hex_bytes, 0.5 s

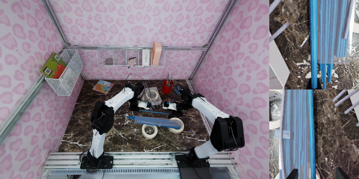R 260 751 398, -49 87 6, 13 0 99, 50. L 15 754 423, 15 99 -6, -12 -4 -99, 1. Camera 871, 0 77 64, 100 0 0

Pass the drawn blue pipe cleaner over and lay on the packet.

80080080080080080085F9097F7827804805846FFF
